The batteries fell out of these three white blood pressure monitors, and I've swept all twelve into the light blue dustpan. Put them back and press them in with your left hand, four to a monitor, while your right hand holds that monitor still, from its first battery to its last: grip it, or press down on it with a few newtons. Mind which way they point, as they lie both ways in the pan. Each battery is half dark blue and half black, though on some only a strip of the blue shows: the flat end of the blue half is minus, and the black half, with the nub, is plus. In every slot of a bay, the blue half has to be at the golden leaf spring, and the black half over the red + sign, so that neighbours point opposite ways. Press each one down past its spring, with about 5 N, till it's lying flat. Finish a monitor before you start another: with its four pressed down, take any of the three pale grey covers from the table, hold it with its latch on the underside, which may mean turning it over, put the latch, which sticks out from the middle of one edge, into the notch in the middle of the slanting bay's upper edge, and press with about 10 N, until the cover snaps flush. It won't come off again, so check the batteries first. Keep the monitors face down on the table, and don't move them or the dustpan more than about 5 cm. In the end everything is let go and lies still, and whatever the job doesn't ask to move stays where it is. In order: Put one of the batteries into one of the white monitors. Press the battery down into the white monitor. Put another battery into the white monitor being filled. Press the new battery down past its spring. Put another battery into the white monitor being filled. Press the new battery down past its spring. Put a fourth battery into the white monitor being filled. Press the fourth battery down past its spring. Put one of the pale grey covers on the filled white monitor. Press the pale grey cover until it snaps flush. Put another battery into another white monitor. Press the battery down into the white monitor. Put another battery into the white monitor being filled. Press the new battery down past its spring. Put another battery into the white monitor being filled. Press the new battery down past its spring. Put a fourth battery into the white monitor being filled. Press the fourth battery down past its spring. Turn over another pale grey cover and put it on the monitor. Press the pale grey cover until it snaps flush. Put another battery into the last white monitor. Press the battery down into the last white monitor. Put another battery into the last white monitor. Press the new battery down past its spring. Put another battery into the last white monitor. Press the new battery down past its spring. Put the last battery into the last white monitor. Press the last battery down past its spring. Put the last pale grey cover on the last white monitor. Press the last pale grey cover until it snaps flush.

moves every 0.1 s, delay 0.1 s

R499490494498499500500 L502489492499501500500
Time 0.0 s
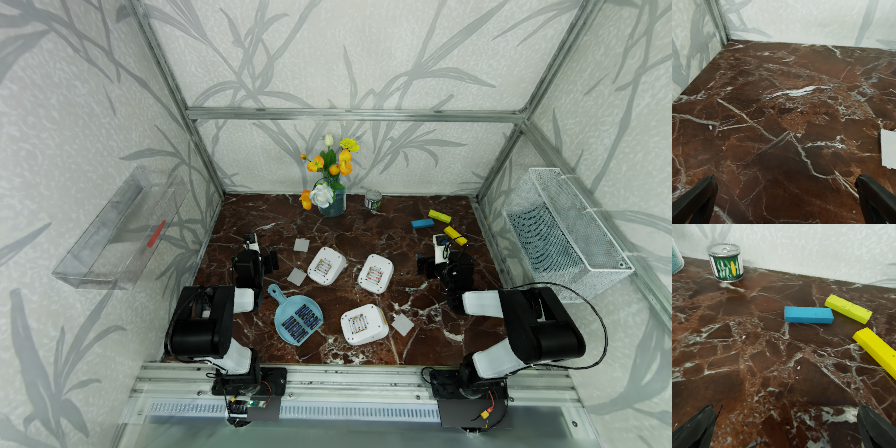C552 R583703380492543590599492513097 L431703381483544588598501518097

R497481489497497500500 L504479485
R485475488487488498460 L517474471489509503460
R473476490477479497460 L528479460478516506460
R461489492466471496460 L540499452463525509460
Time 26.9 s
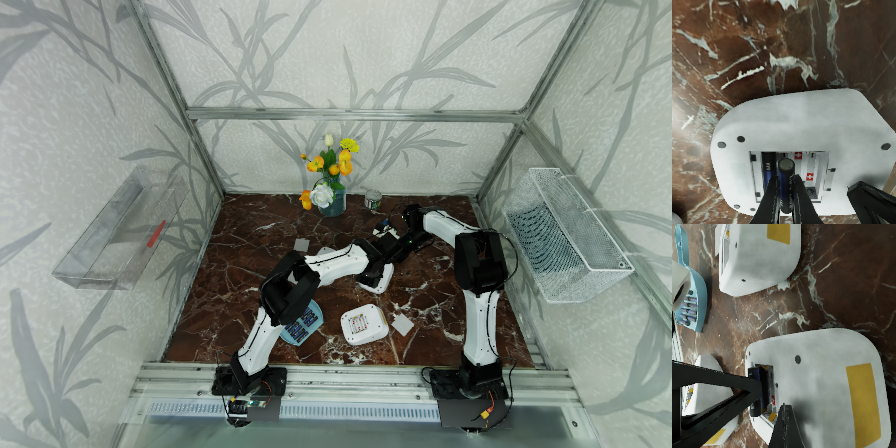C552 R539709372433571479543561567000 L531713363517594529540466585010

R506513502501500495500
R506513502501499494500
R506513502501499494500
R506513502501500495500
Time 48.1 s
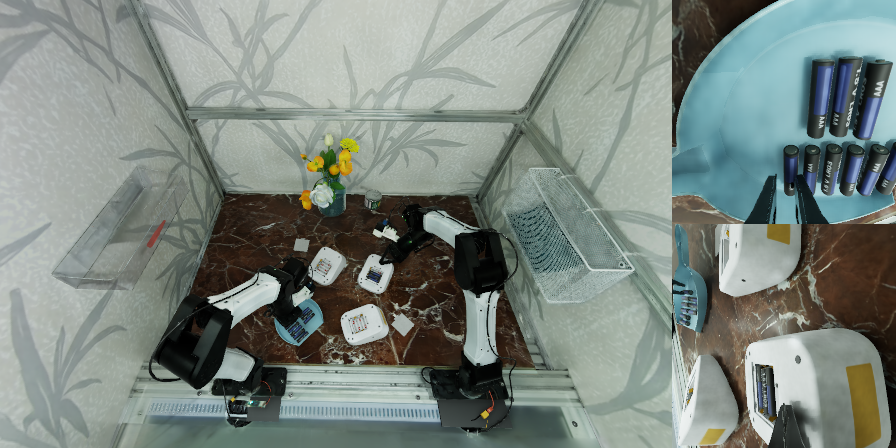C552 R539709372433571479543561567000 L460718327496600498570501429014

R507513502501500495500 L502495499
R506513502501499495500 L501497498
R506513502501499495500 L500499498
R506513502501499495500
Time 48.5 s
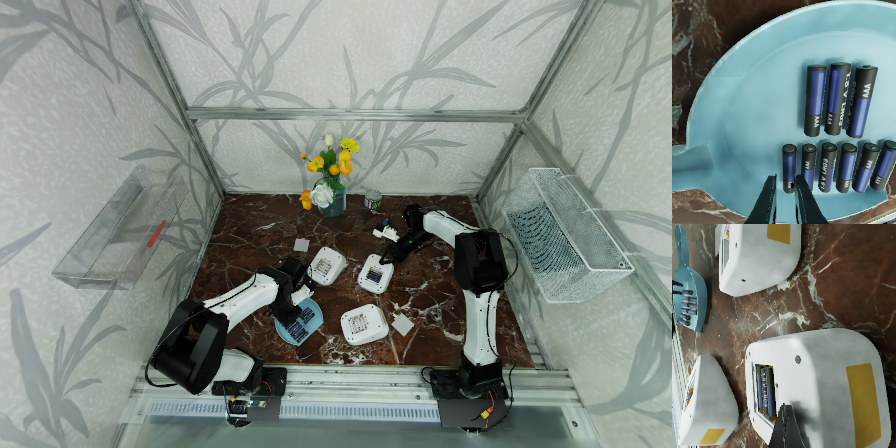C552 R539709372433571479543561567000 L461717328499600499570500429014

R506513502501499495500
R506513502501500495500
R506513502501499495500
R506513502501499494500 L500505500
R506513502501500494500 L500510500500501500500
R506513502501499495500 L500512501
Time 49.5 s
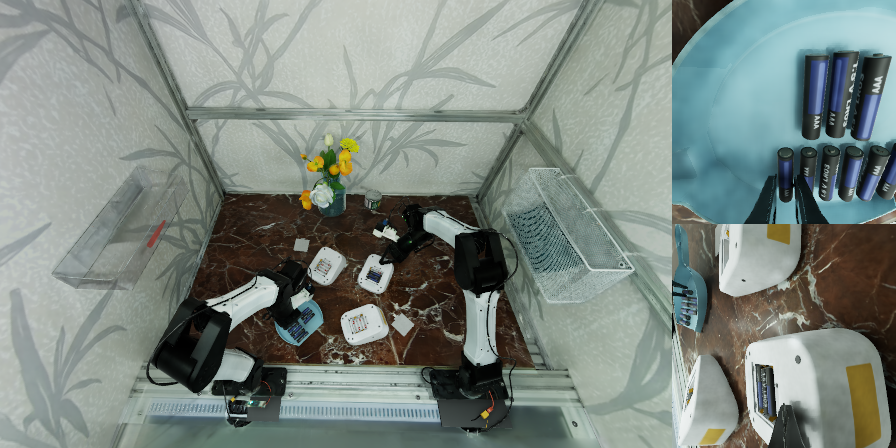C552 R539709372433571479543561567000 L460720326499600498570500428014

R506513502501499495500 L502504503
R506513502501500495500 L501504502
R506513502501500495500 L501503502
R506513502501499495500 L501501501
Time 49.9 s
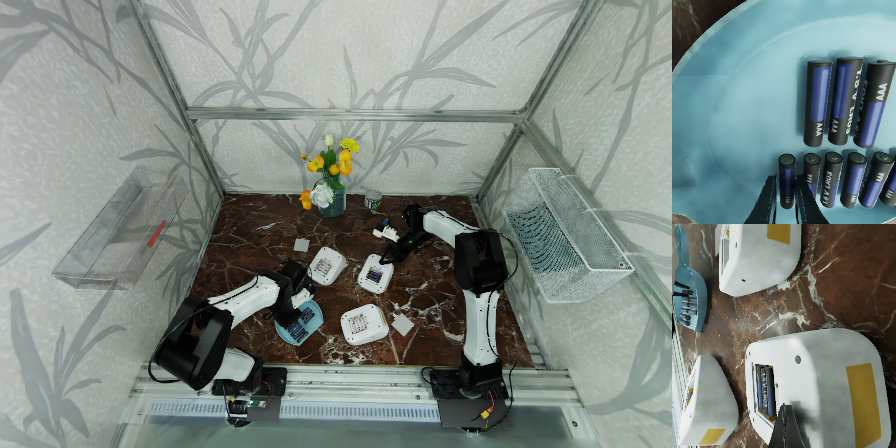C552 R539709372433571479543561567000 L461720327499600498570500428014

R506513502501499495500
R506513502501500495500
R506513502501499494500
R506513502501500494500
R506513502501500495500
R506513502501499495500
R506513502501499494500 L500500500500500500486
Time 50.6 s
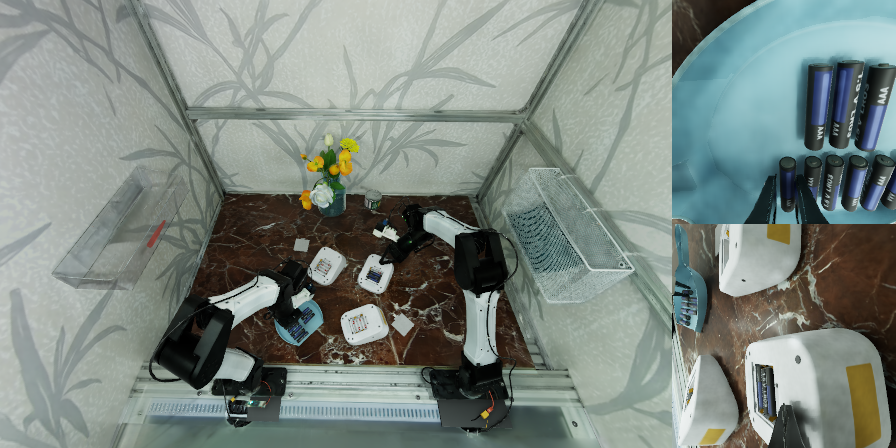C552 R539709372433571479543561567000 L461721327499600499569500428014

R506513502501500495500 L500500500500500500486
R506513502501500495500 L500500500500500500491
R506513502501499495500 L500500500500500500491
R506513502501500495500 L500500500500500500491
R506513502501500495500 L500488500
R506513502501499495500 L500476500
R506513502501499494500 L502456502501498500491
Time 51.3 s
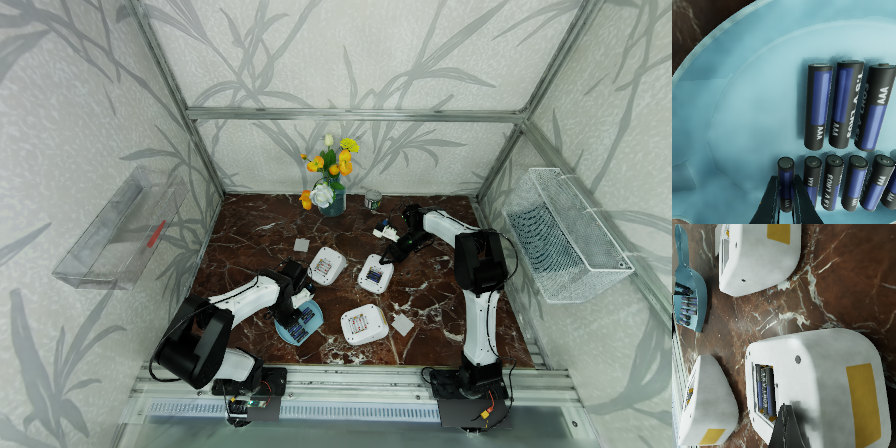C552 R539709372433571479543561567000 L461720327499600498569500428010

R506513502501500495500 L505440505502497499491
R506513502501499495500 L521444512504484498507
R506513502501499495500 L535456515503470498500
R506513502501499495500 L548475519503457497500
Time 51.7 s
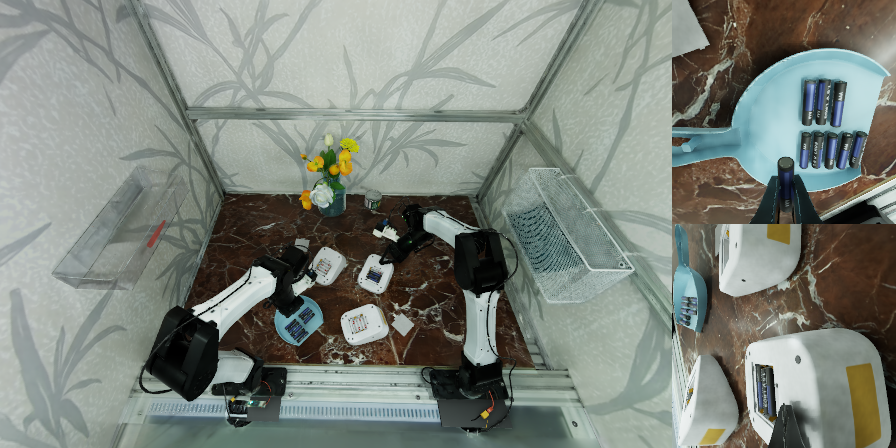C552 R539709372433571479543561567000 L465705331501600503573501432010

R506513502501499494500 L555487527504447495500
R506513502501499494500 L557493533506441493500
R506513502501500495500 L561493539508439491500
R506513502501500495500 L562493544510438489500
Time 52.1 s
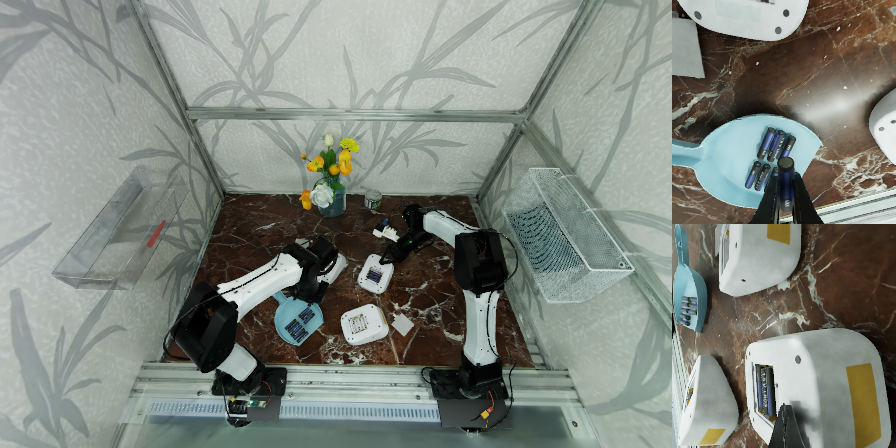C552 R539709372433571479543561567000 L483702337503600504595499468010

R506513502501499495500 L563493546510437488500
R506513502501499494500 L562495546509437486500
R506513502501500495500 L563496546508438484500
R506513502501499495500 L562497545507439482500
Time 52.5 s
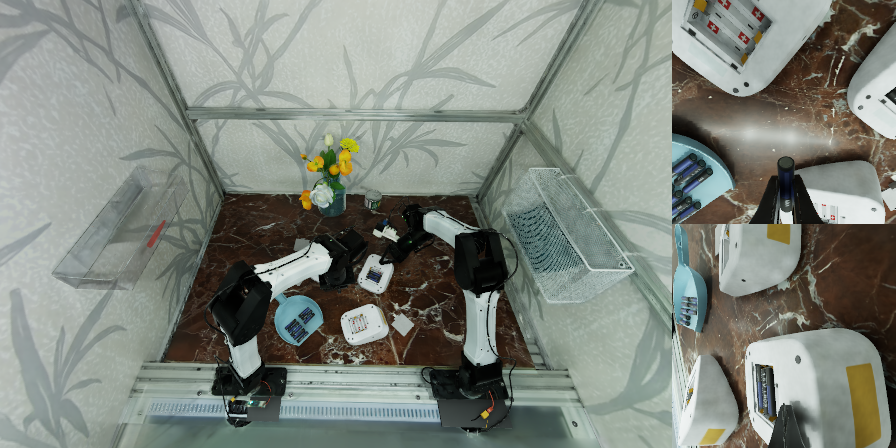C552 R539709372433571479543561567000 L504702349508599513597489523010

R506513502501499495500 L562498544506440481500
R506513502501500494500 L558500541505444481500
R506513502501500494500 L555502538504448482500
R506513502501499495500 L542508529504460486500
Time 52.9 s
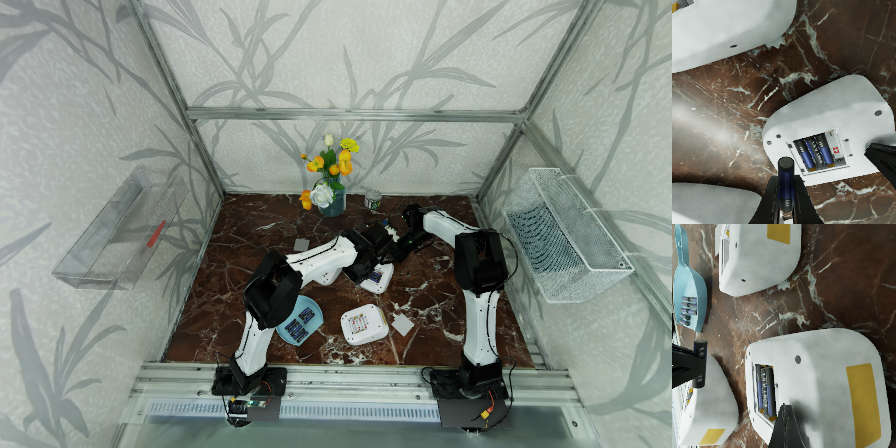C552 R539709372433571479543561567000 L524704361515596522569474568010

R506513502501499495500 L532513522504470490500
R507513502501500494500 L517511514503481495500
R506513502501499495500 L509507512504488497500
R506513502501499495500 L505501511505492498500
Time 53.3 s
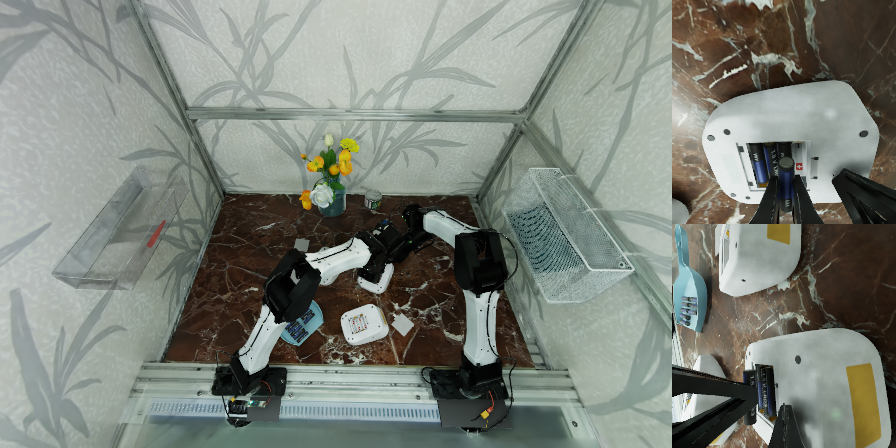C552 R539709372433571479543561567000 L533710365517595525547470583010

R506513502501500495500 L504500509505494498500
R506513502501499495500 L502502507504496500500
R506513502501499495500 L500504506503497501500
R506513502501500495500 L499504504503497501500
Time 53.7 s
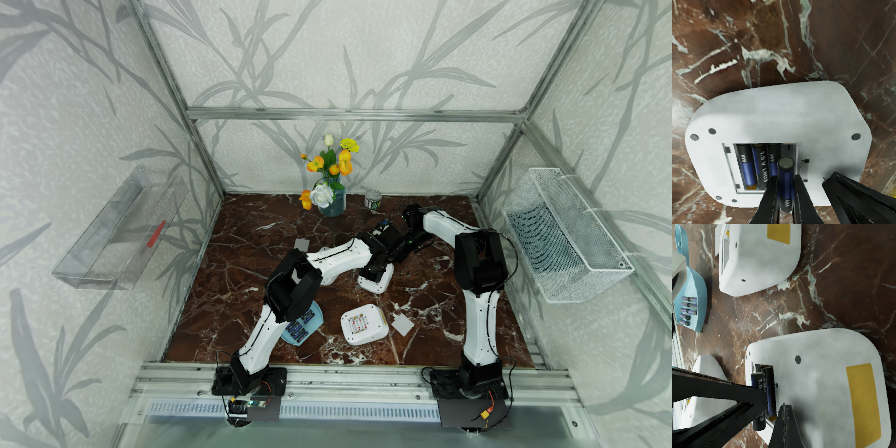C552 R539709372433571479543561567000 L534710366518594527543467584010

R506513502501499495500 L499504504503497501500
R506513502501499494500 L498504504503497502500
R506513502501500494500 L499503504503497502500
R506513502501499495500 L499502504503498502500
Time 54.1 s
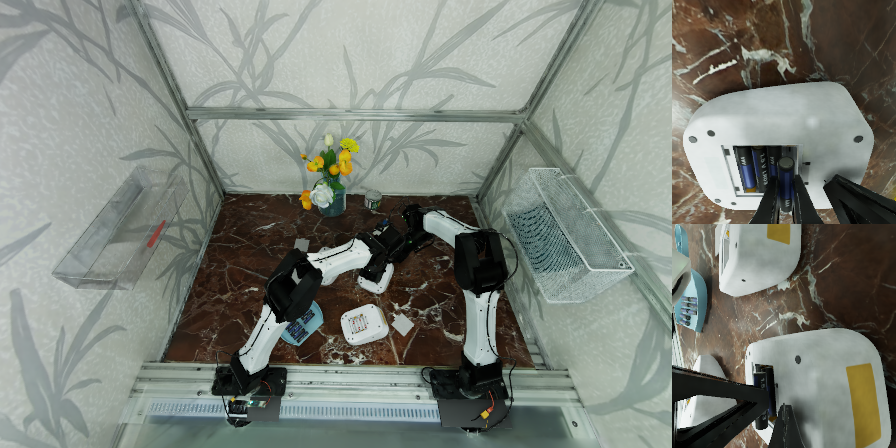C552 R539709372433571479543561567000 L534711366518594528542467584010

R506513502501499495500 L499502503502498501500
R506513502501500494500 L500502502
R506513502501500494500
R507513502501500495500
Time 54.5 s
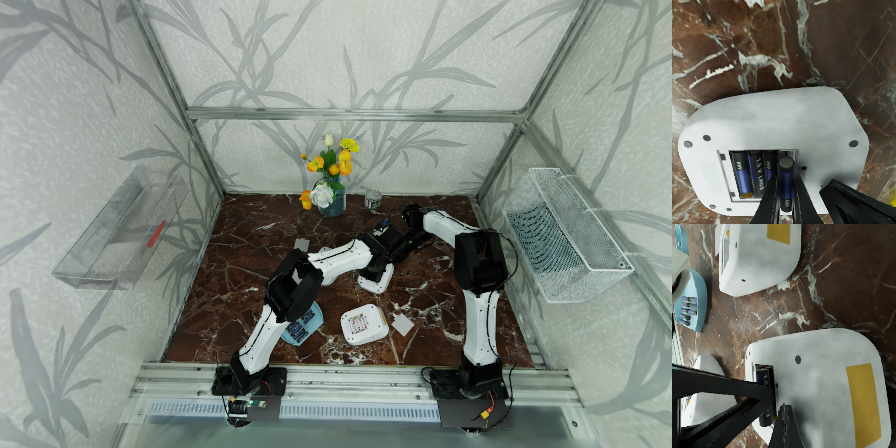C552 R539709372433571479543561567000 L534711367517594530541465584010

R506513502501499495500
R506513502501499495500
R506513502501499494500
R506513502501499495500
R506513502501499495500 L500500499500500500514
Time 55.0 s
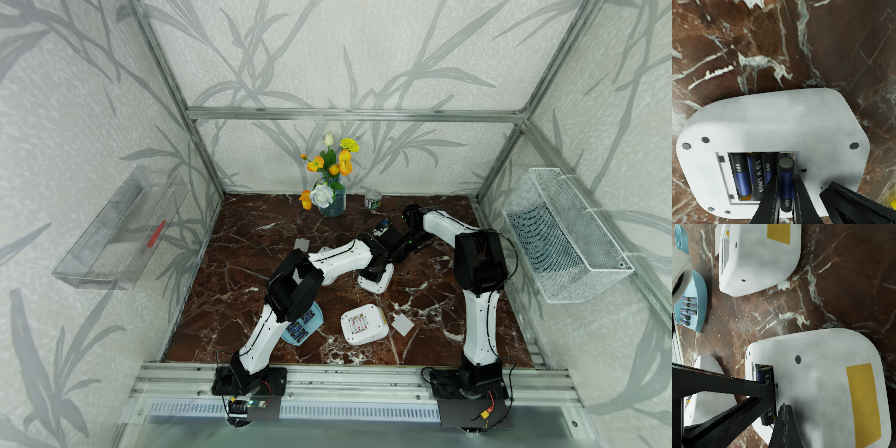C552 R539709372433571479543561567000 L534711367517594531541465584010

R506513502501499495500 L500500499500500500505
R506513502501500495500
R506513502501499495500
R506513502501499494500
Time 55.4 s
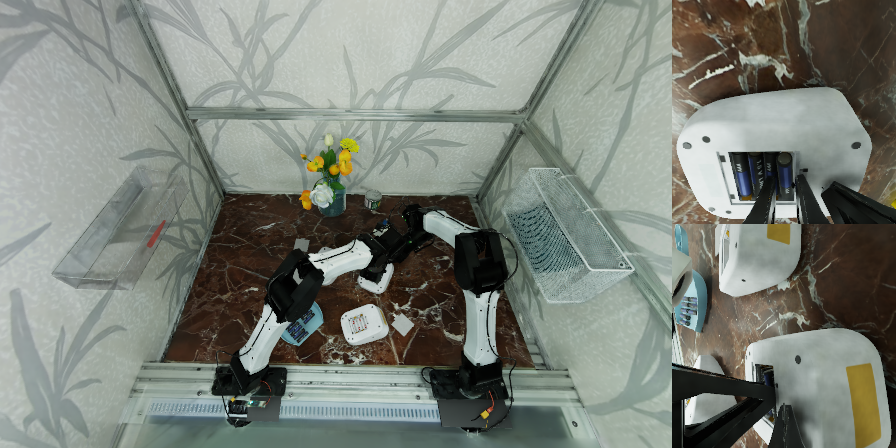C552 R539709372433571479543561567000 L534712367517594530541465584015

R506513502501500494500
R507513502501500495500
R506513502501499495500
R506513502501499495500
R506513502501500495500 L500499501500500500490
R506513502501499495500 L499499501500500500490
R506513502501499494500 L500499500
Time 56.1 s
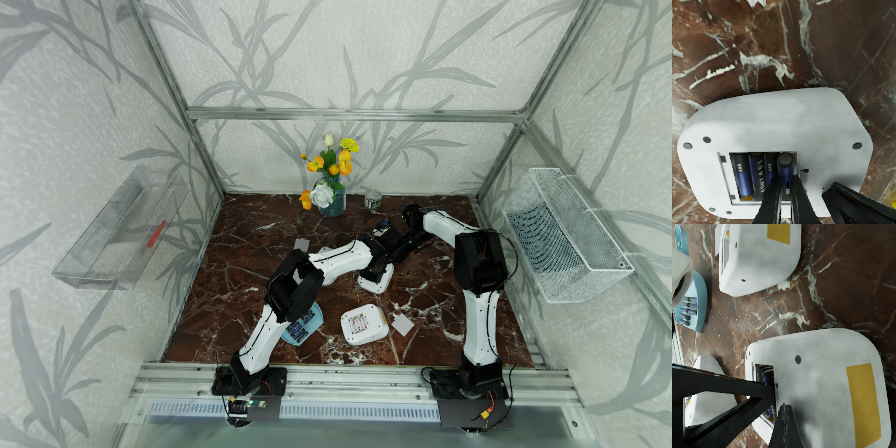C552 R539709372433571479543561567000 L534712367517594530541465584005

R506513502501500495500 L500499500500500500505
R506513502501499495500 L500499500500500500505
R506513502501499494500
R506513502501499494500 L499502501499500501500
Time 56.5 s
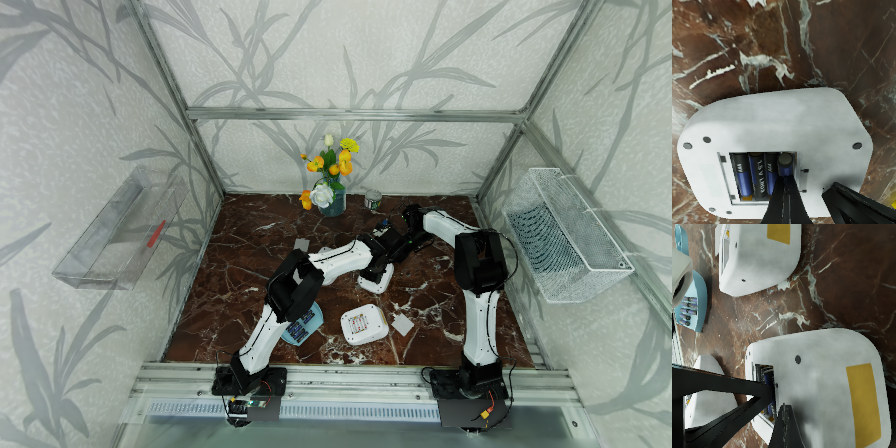C552 R539709372433571479543561567000 L534712367516594530541465584001

R506513502501500495500 L499505501
R506513502501500495500 L499509501498500502500
R506513502501499495500 L498513501498500503500
R506513502501499495500 L498513501498500503500
R506513502501500495500 L499512501
R506513502501500495500 L499512500
R507513502501499494500 L499512500
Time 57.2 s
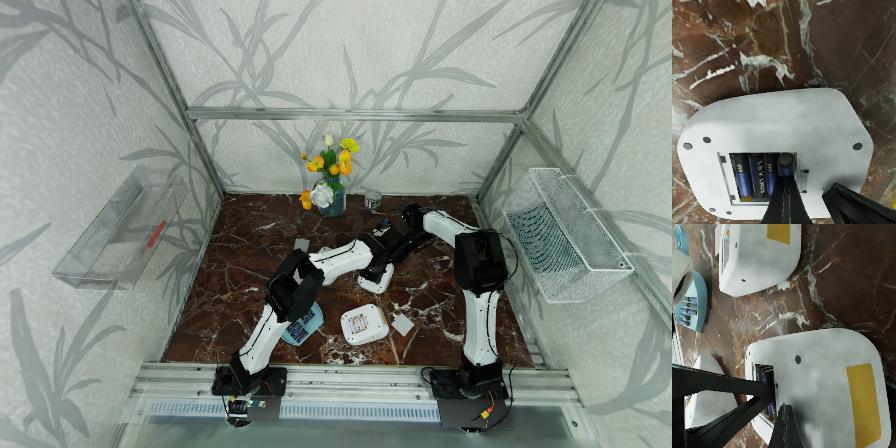C552 R539709372433571479543561567000 L534712367516594530541466585001

R506513502501499495500 L498512501
R506513502501499495500 L498512501
R506513502501500495500 L499512500
R506513502501499495500 L499511499
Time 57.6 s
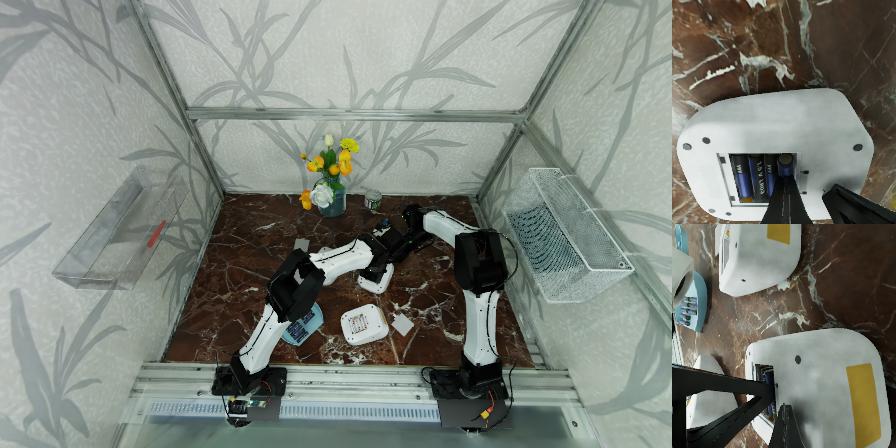C552 R539709372433571479543561567000 L534712367515594530541466585001

R506513502501499494500 L499511499
R506513502501500495500 L499510499
R506513502501500495500 L499510499
R506513502501499494500 L499509498
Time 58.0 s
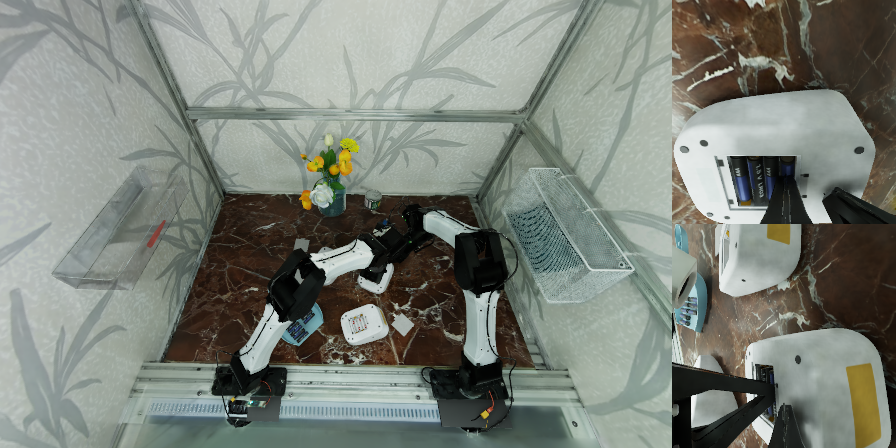C552 R539709372433571479543561567000 L534713367515594530541466585001

R506513502501499495500 L499507498
R506513502501499495500 L499507498
R506513502501499495500 L499507498
R506513502501499495500 L499507498
R506513502501499495500 L499507498
R507513502501500494500 L499507498
R506513502501499494500 L499507498
R506513502501499495500 L499507498
R506513502501499495500 L499507498
R507513502501500494500 L499507498
R506513502501500495500 L498494496498501500505
R506513502501499495500 L497481494498501500505
R507501502501499495500 L488463492499501501540
R506488502501499494500 L480445490499502501540
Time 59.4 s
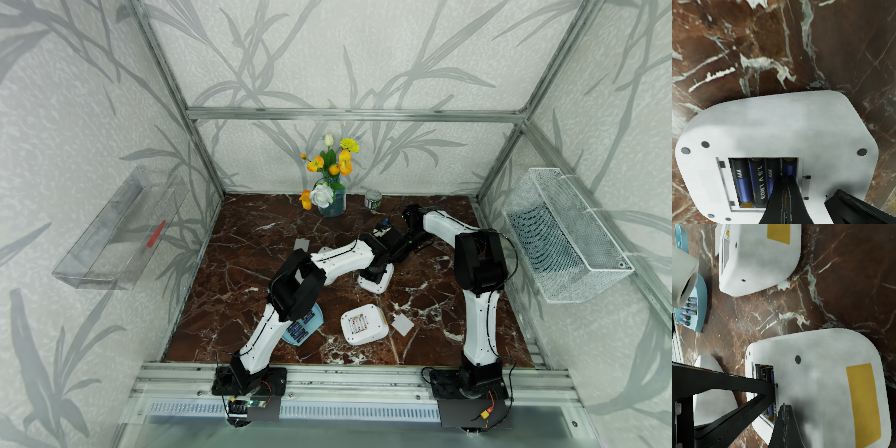C552 R539709372433571479543561567000 L533713367514595529542468585012

R512470506501501495500 L461438493501505500540
R518452508501504496500 L447428499504508498529
R536456513499510500500 L431432504505510498519
R553465516498516502500 L426445505504512500505
